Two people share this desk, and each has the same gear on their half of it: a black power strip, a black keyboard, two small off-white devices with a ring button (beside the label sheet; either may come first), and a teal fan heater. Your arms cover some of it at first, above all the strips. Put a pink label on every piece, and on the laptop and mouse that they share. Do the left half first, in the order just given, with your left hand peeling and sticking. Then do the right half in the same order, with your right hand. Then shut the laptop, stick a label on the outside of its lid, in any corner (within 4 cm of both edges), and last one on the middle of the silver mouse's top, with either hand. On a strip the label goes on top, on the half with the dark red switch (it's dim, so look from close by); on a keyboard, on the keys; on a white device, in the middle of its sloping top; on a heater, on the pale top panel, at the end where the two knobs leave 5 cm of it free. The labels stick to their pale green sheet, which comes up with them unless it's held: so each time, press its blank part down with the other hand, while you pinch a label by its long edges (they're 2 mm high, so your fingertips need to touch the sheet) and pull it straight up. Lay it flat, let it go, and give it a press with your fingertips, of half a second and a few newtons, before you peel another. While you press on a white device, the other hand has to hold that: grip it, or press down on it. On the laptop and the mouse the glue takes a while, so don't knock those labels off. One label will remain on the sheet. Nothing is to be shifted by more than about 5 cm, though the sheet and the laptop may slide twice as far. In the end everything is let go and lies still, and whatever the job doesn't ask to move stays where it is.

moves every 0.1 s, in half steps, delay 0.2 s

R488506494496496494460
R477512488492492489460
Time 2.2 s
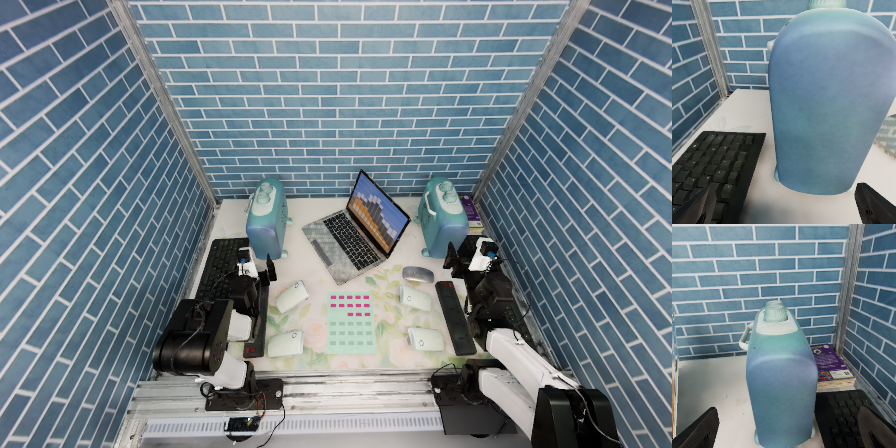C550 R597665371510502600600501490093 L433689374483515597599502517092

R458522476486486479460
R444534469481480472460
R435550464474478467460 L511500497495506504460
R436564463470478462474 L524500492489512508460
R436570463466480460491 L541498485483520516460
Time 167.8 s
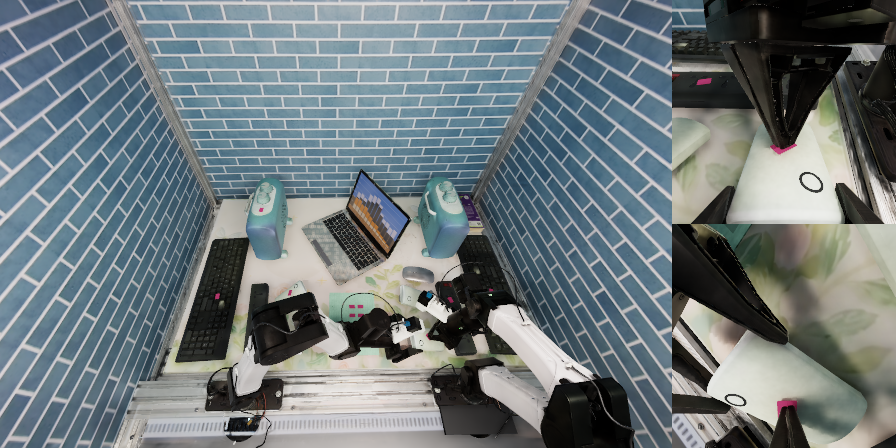C550 R569706317458591498565532569000 L560708317592539509510500400065

R498518486493500501500
R498518486493498501500
R497518485493498501500
R497518485493498501500
R504502493497500501500
R506486501500500500500
R515470501
R521454504
R516462504
R509478496
R503492490 L500500500500500500529
R502494492 L500500500500500500529
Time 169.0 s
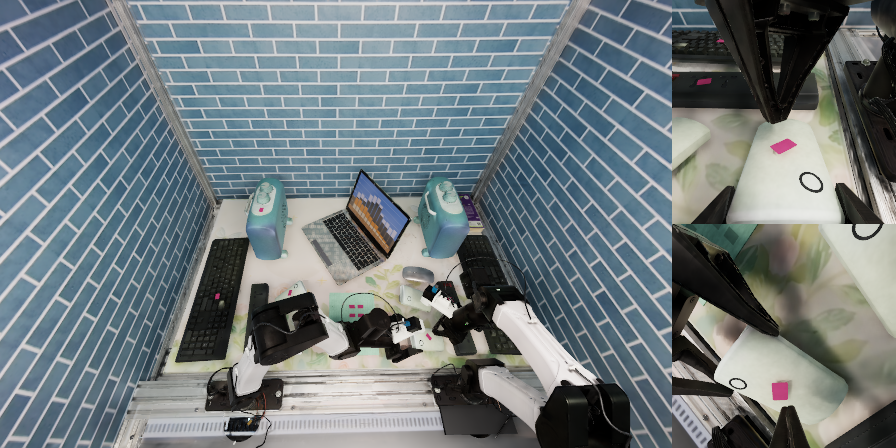C550 R571701318458591500566531569000 L560708317592539509510500400065

R502494496 L500500500500500500519
R502494501
R501496503
R501496503
hold
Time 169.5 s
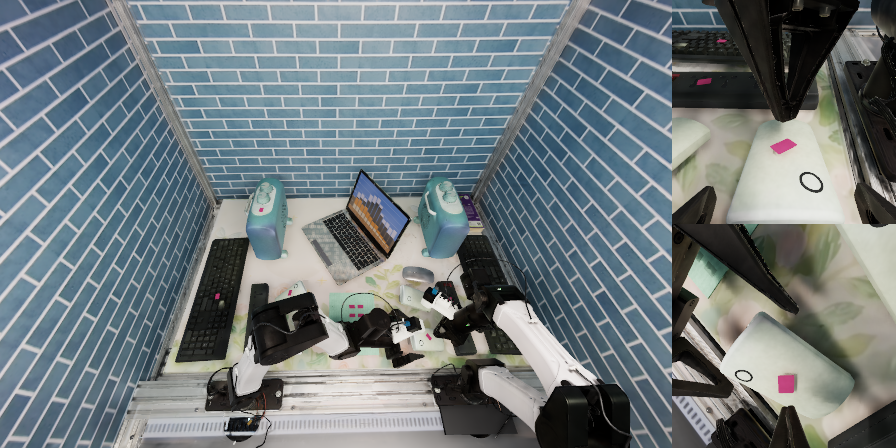C550 R571701317458591498565532569000 L560708317592539509510500400092

hold
L489498499
L478496500
L456496498
L441498492
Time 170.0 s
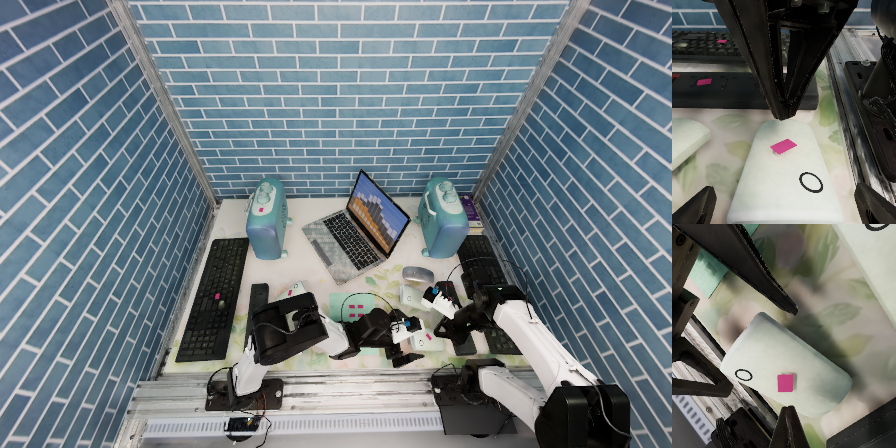C550 R571701317458591498565532569000 L560707316592539509510501400092

L435498496503498513500
L439496500508496524500
L438498502513496536500
L428516504514492548500
L417544504512492560500
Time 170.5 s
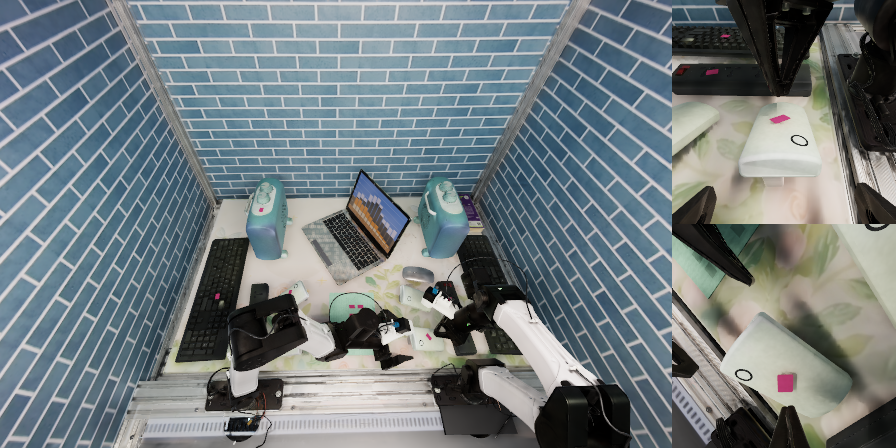C550 R571701317458591498565532569000 L551703315590542510510502401092

L411560504511490566500
R490484511503490495500 L410560505512490569460
R483470520505482491500 L414548505513490567460
R465468534507474486500 L418536507514492565460
R453478539505474482500 L415534508516492565460
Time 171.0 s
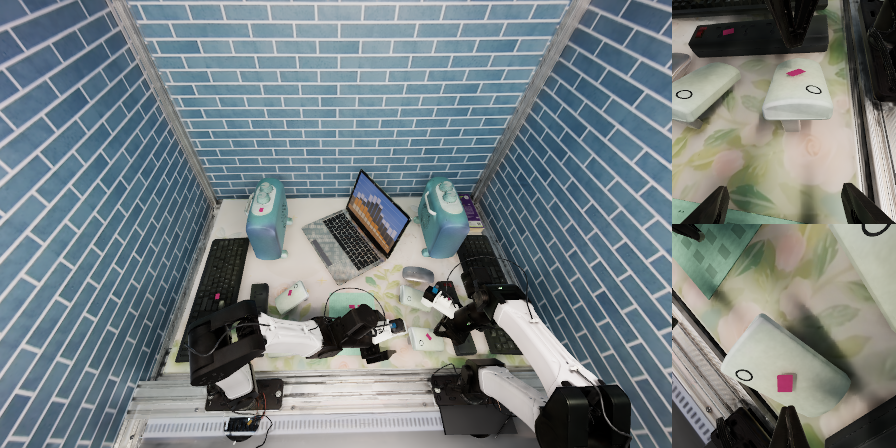C550 R570698319459591499562529573000 L538704316572566520514514402053

R446492540504474479500 L410534508516492565460
R444498548508476480500 L407534506515492566474
R440504550511478479525 L408532509514492565492
R438506551515476479525 L409528512515490564500
R437514549515476479518 L407530511515490564500
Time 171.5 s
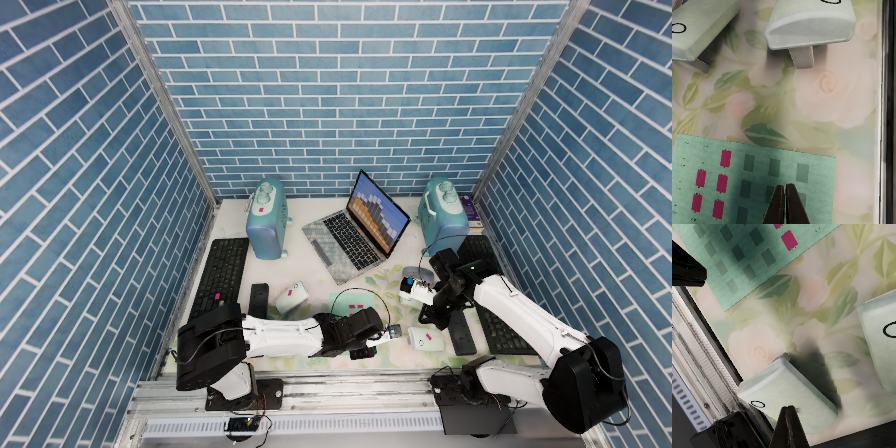C550 R558695325469595491546523586007 L526706317546584529512527404000

R436522546515476479500 L408534509516492565500
R437530540515474480500 L413540507514492561500
R436536537515474480500 L420544506513492558500
R437544531516472481500 L436544507510492550500
R437548526516472481500 L452540507509492543500
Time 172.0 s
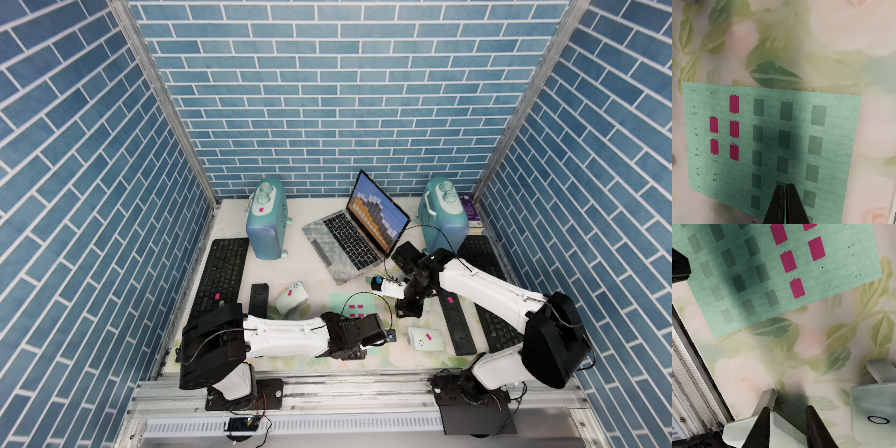C550 R544699332482598491530514595024 L514709318520590538507537408000

R441554524516470481500 L465532507506494532500
R442554524518470482500 L471528503506496523500
R462538521515478488500 L474520502504496518500
R470536518514480489500 L477522502503496515500
R476534517512482490500 L478526500502496514500
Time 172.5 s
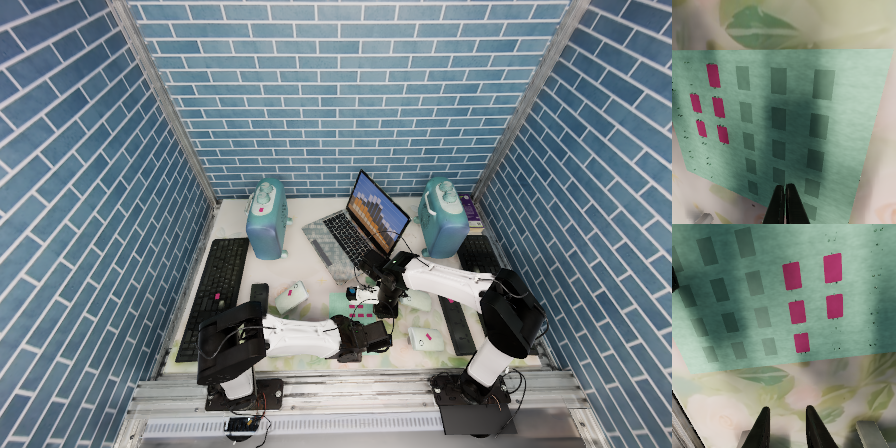C550 R534708334494600494514507599024 L511713319508591541503541409000

R477532513511484492500 L478528500502496514500
R482534509509484491500 L479530501502496514500
R490532506509486491500 L478534500502498514500
R492526507508488493500 L478532500502498514500
R495528506507492495500 L476534499502498514500
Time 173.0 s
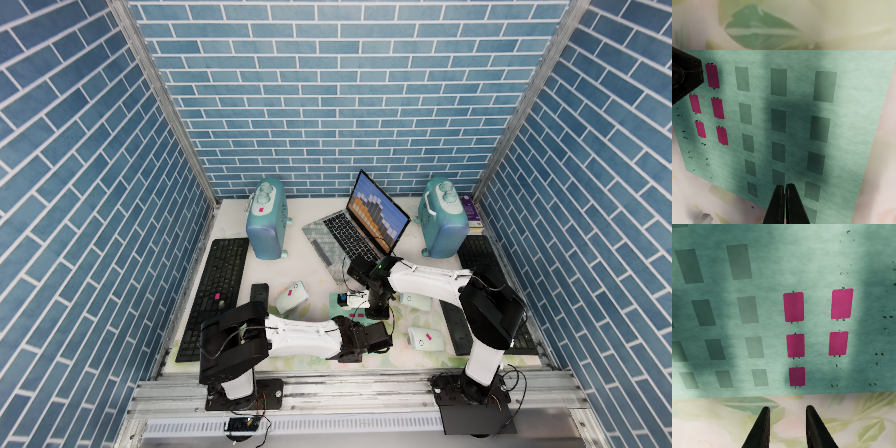C550 R530713336499600498504502600024 L512714319507591542503541409000

R497526505506494496500 L473538500502498514500
R498526504505496496500 L471540499501498516500
R503530499503496495500 L469538495498498517500
R506534496501496494500 L468536492496498516500
R507536495501496494500 L467536490495498518500
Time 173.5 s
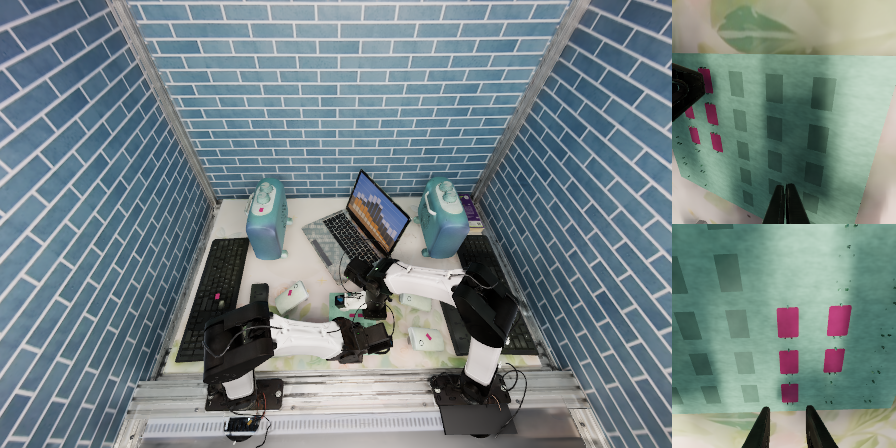C550 R528716337499600500502500600024 L512716319507591542503542409000

R508536493501498494500 L466536487494498517500
R511532492501498494500 L468534488494498517500
R511526492501498494500 L468532488494498515500
R508520493501498494500 L469530491496498516500
R508520493501498494500 L469530491496498516500
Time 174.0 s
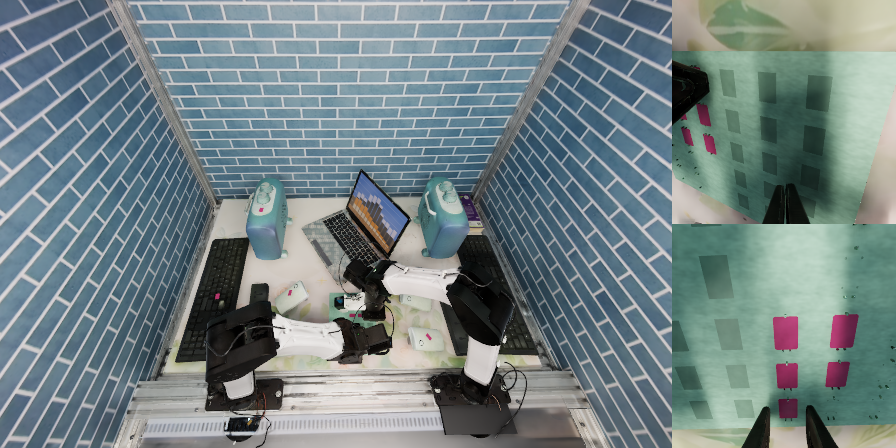C550 R528718337499600500501500600024 L512717319507591541503541409000

R511520492501498494500 L471528492496498516500
R511518492501498494500 L471528492496498516500
R509516491499498493500 L471524492497498514500
R505510494 L476516494497498510500
R505510494 L479514494497500510500
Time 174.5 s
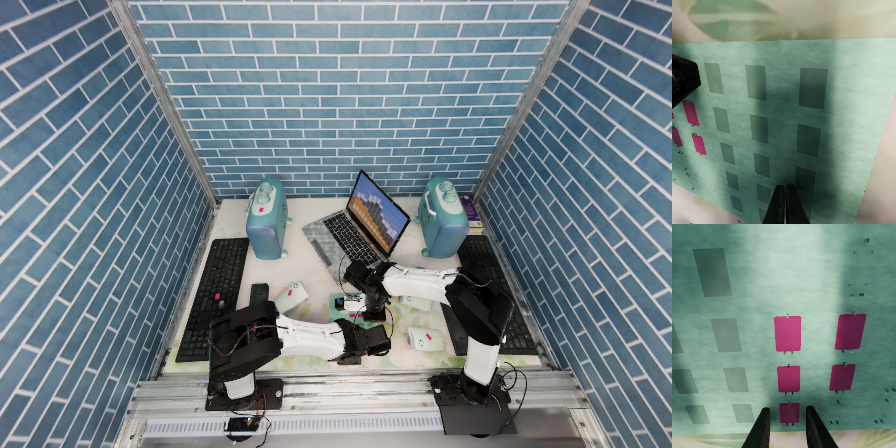C550 R528719337499600501501499600024 L511719319505591540502540409000

R505510494 L480512494497500510500
R505510494 L480512494497500510500
R505510494 L480512494495500509500
R505510494 L480512494495500509500
R505510494 L480512494495500509500
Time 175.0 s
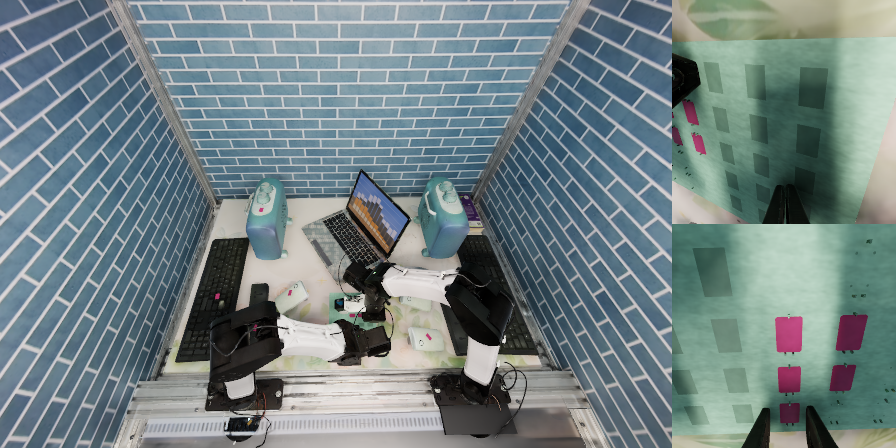C550 R528719337500600502500498600024 L511719319504591541503541409000

R505510494 L481512493495500509500
R505510494 L481512493495500509500
R505510494 L481512493495500509500
R505510494 L481512493495500509500
R505510494 L481512493495500509500
R505510494 L481512493495500509500
R505510494496500498494 L489518487493502505500
R505510494496500498494 L498526483487502503500
R506510496498500499490 L497530480485502503500
R507510499499500497493 L494536477483502502500
R507512499499500497482 L493540474482502504500
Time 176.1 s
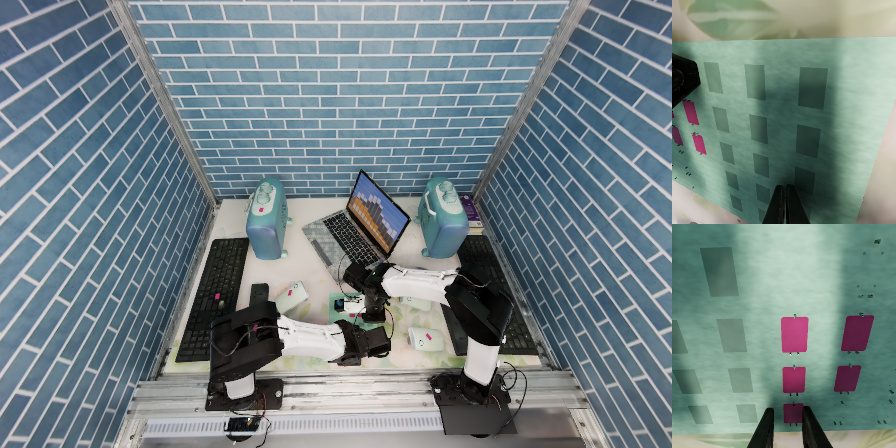C550 R528719336500600501500499600018 L511719319504591542502542409000

R507512499499500497486 L493544470479502505500
R503502504499500497490 L492548467478502504500
R499492506497502496490 L491550464475502505500
R495484509498500499490 L491550464475502505500
R495476511 L491550464475502505500
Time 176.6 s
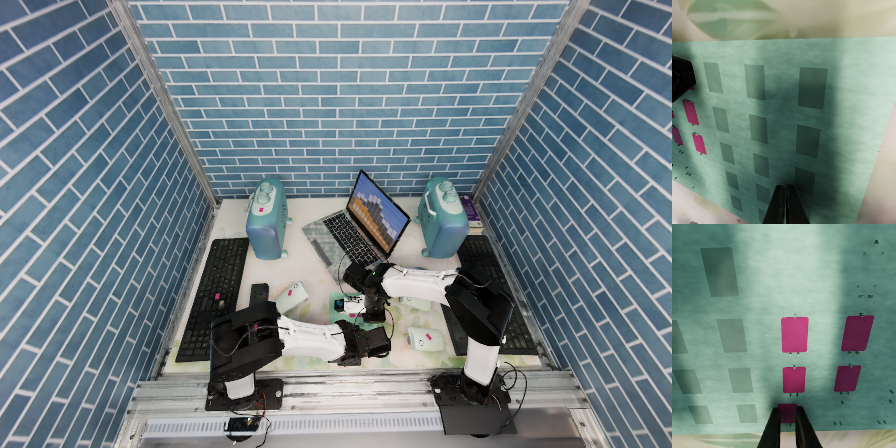C550 R528719337500600501500499600011 L511719319504591542502542409000

R495460509 L491550464475502505500
R495446509 L491550464475502505500
R496428507 L491550464476502503500
R495416509 L491550464476502503500
R504408505503512511490 L491550464475502505500
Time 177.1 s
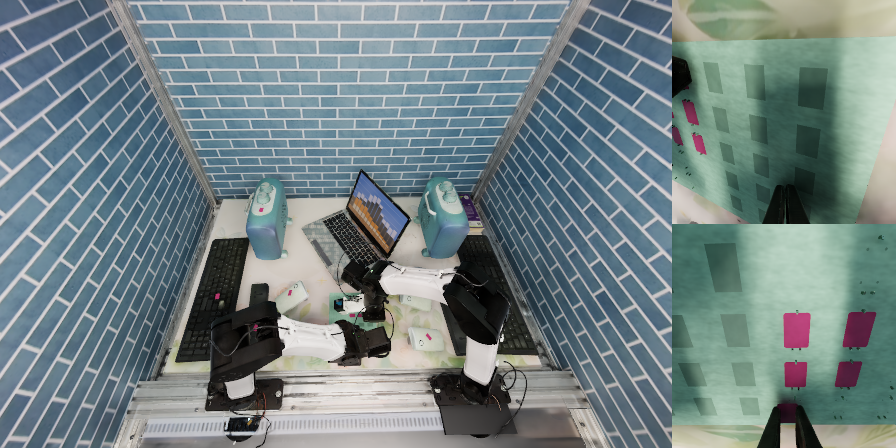C550 R529718336503600499500501600011 L511719319504591542502542409000

R513400500502524517490 L489550465475502505500
R531400491500534522490 L492542471480502503500
R544408484496542525490 L496532478485502503500
R558422476492546525490 L497522485488502501500
R561432468490548524490 L499512493493500501500
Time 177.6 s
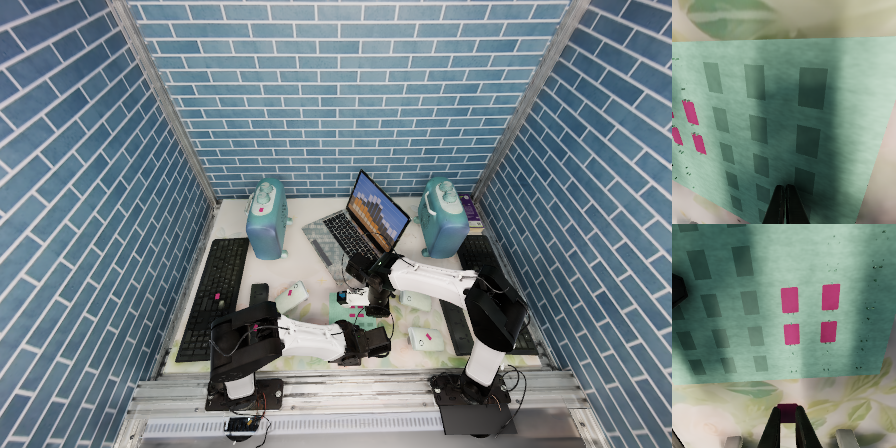C550 R531707336499600499508501600011 L511719319504591542502542409000

R563440474491546527490 L499498497496500500500
R564446481493546528490 L502482501500500500500
R564456497493546528490 L502464501
R563464508493546528490 L502448501
R559474521494544529490 L514436512495504484500
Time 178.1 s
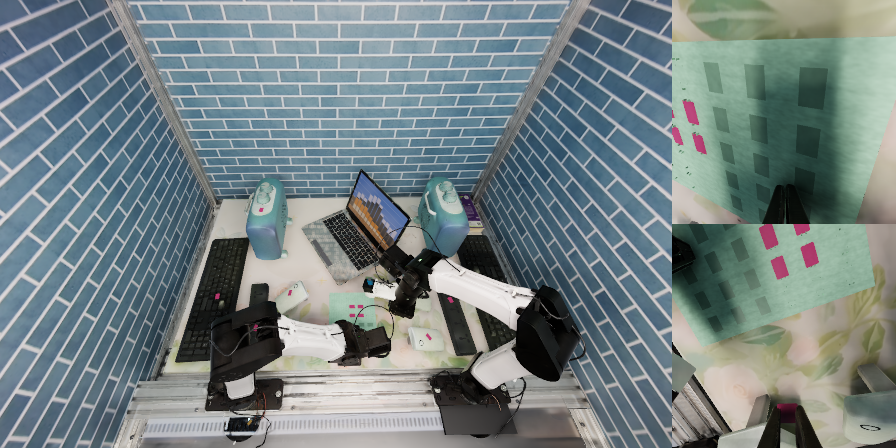C550 R546698332488599496536508593011 L510719318503591542502542409000

R554482530494542529490 L537422524493508465500
R547488540496540529490 L568418546492512446500
R541490548500538531490 L583426558491518439500
R536496552502534530490 L594442562490522436500
R533502555503534529490 L600448563492526433500
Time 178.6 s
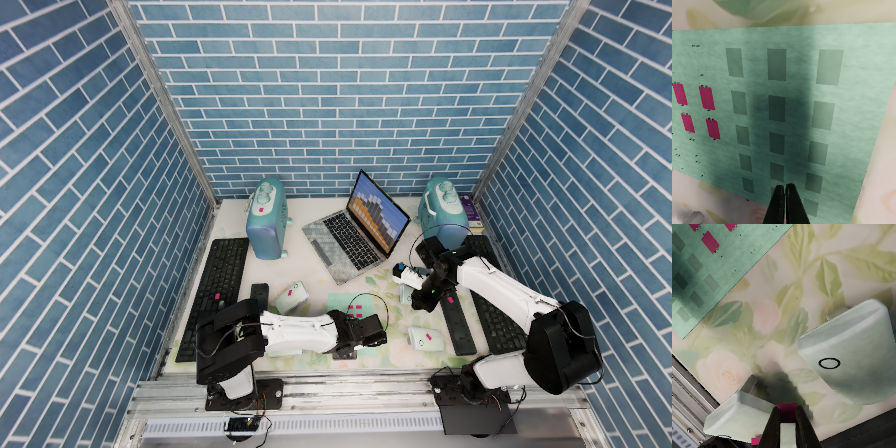C550 R562699338474597495565521573011 L509713321510594532505532405000

R523506552502530526490 L609444563494528429540
R517506549505528525490 L615442566495528426540
R502506539506522523490 L616442568497528427540
R492506532507520522490 L613444569497528427540
R487494525510514516490 L614436572500528426540
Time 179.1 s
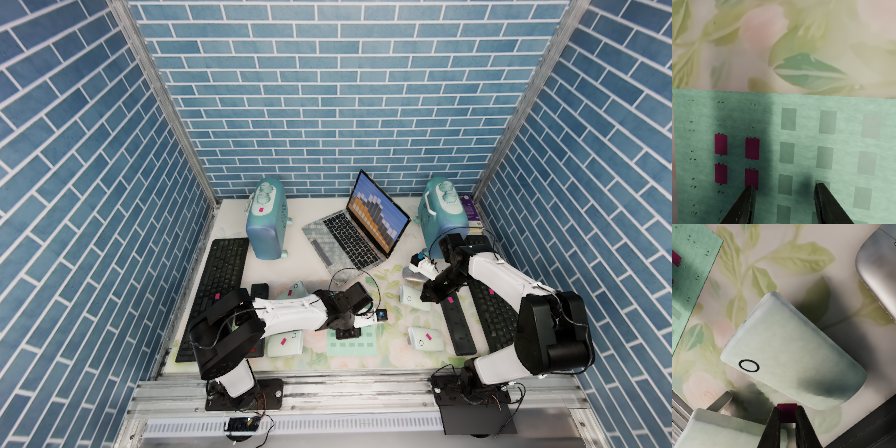C550 R569704346464593499576530557011 L518714331538591518506517402045

R489484521509510514490 L616426576501528424528
R492478520511506510490 L605418563511524436512
R493476519509504509490 L606410566511522434505
R494478517509504509490 L605410567511522431500
R493476514509504509490 L610414579508522428500
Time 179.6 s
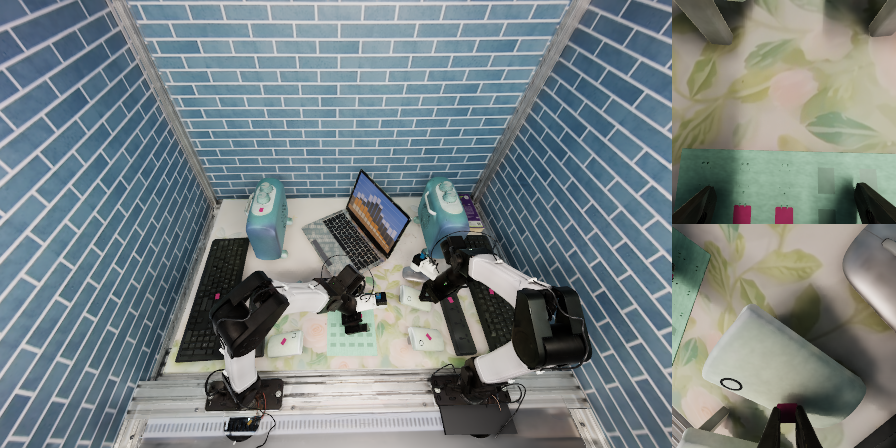C550 R569706347461592500577533554011 L527716338561580504502503400092

R495478513507504508490 L608418583507522425500
R496480512506502505490 L605414567508522428500
R497482510507502504490 L601410557509520430500
R497486510506500501490 L590408544512516437500
R499492506 L579408538514514442500
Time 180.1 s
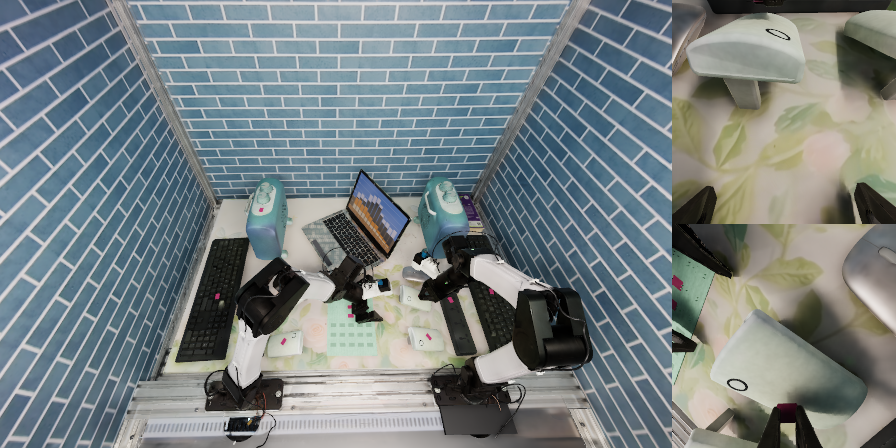C550 R568705348458591502577535553011 L540717346580560492495493400092

R500496504 L576412532518510453500
L574414531521508464500
L570418529523506469500
L566422525524506472500
L559430521522504475500
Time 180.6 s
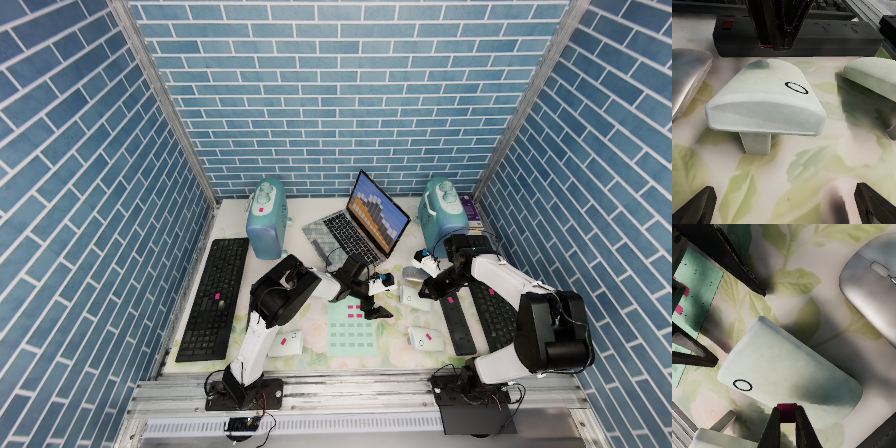C550 R568703349457590504577534553011 L548715349587548488491491401092

L553436523521504477500
L552434526521502477500
L552434529521502477500
L553434527523502478500
L549434527523500478500
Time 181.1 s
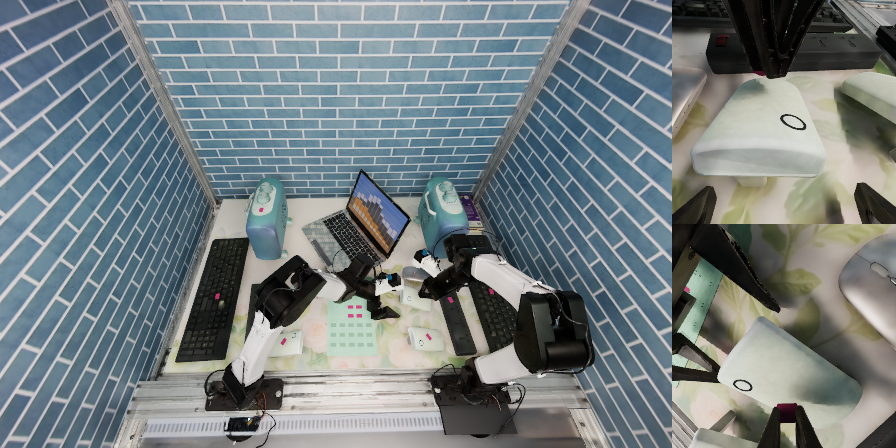C550 R568703349457590504577534553011 L552715347588546486490490401092

L542434528523500478500
L536436530522500480500
L534436531522500480500
L534436531523500478500
L534436531522500480500
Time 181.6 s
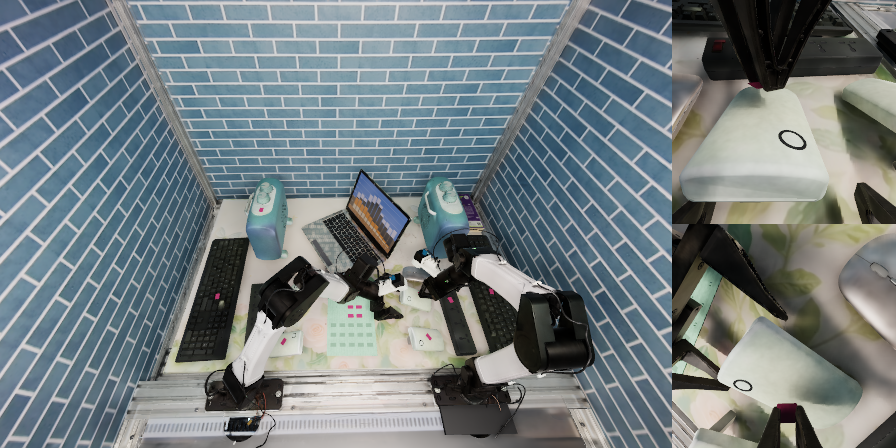C550 R568703349457590504577534553011 L554715347588546486489490401092

L529442526521500481500
L520454517516500486500
L512472508512502490500
L505482503505502494500
L504486502
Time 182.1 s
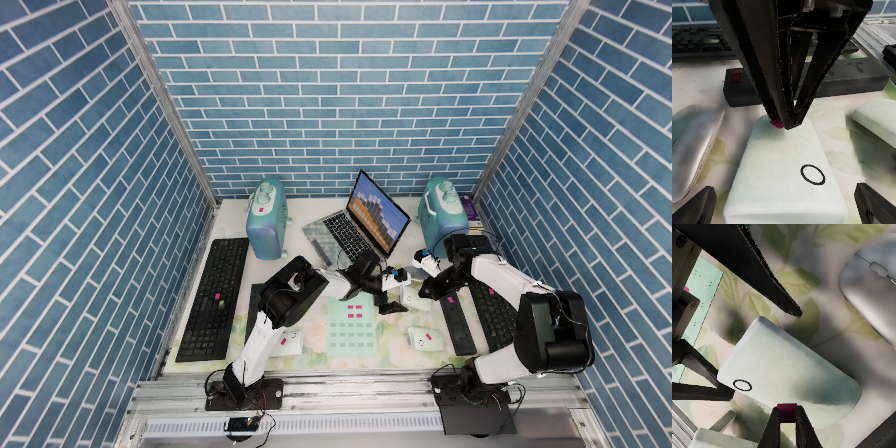C550 R568703349457590504577534553011 L558709351591540490489499401092

L502488501
L500490500
L500492500
L500492500
L498494499
L498494499
L498496499
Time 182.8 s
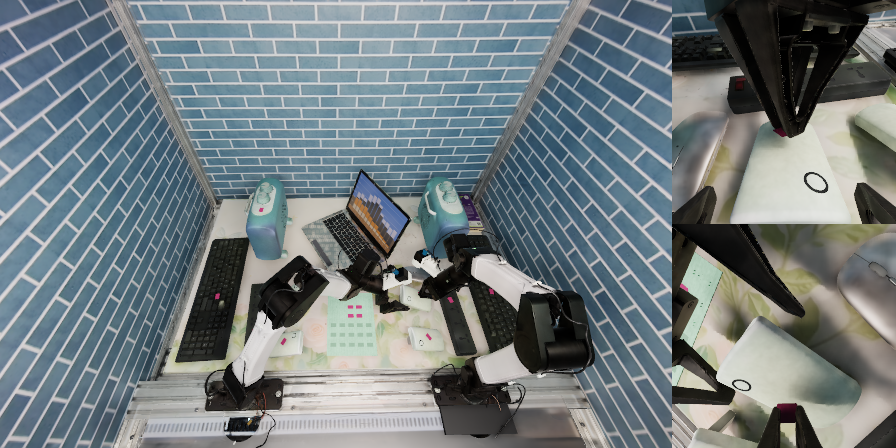C550 R568703349458590504577534553011 L558708351592539490489500401092

L499496497
L498496499
L498496499
hold
hold
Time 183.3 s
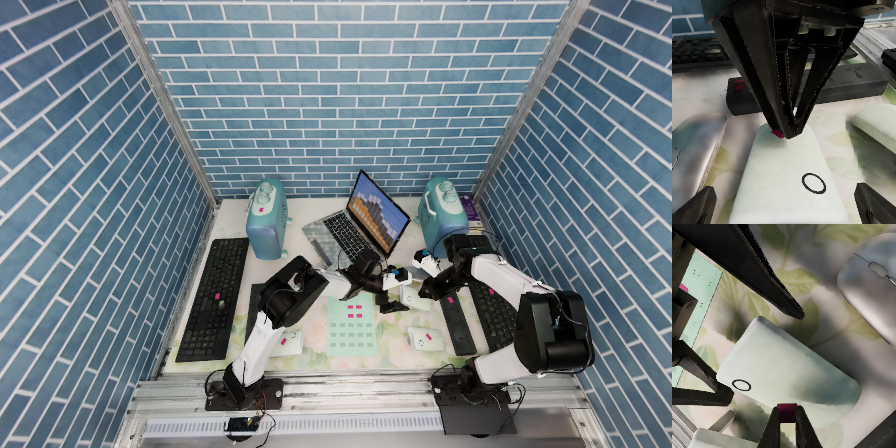C550 R568703349458590504577534553011 L559708351592539489488500401092

hold
hold
L498504499
L498504499
hold
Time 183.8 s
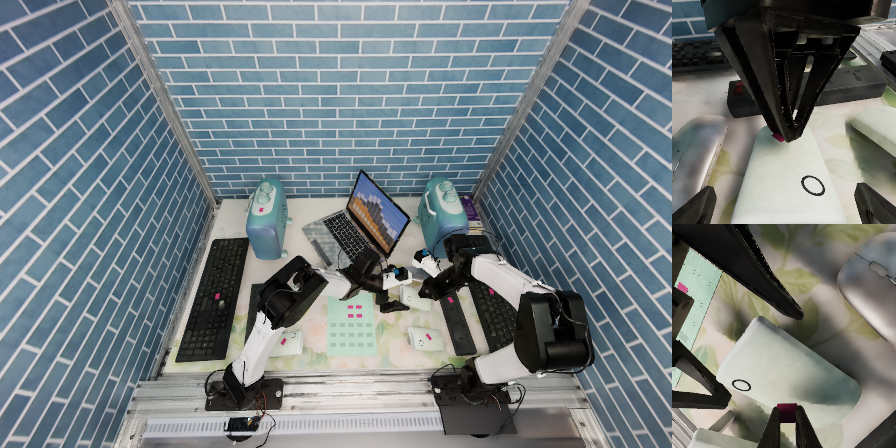C550 R568704349458590504577534553011 L559707351592538489488501401092

hold
R498508499
R494518499
R491524500 L500502500500500500492
R490530497 L500502500500500500491
R488530492 L501502498500500500482
R489526490 L500502500500500500487
